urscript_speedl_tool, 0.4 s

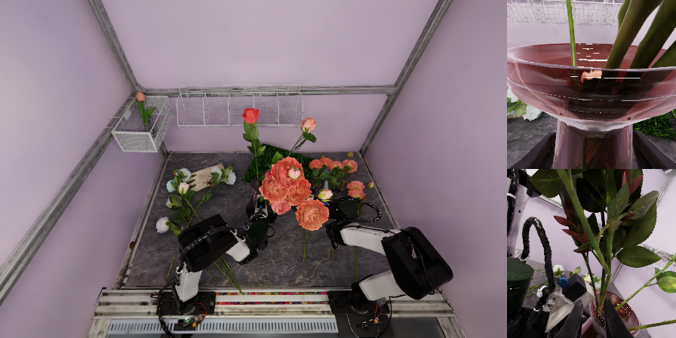R 104 612 387, -97 -20 16, 23 -42 88, 22. L 30 740 465, 7 -1 100, 100 -2 -7, 74. Camera 878, -1 76 65, 100 1 0

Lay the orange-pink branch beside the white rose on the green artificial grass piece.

speedl(in_tool([0.000, -0.001, -0.001, 0.01, 0.00, -0.01]), a=5) # right
rq_move(193) # right
speedl(in_tool([0.000, 0.000, -0.001, -0.01, 0.00, 0.00]), a=5) # left
rq_move(165) # left
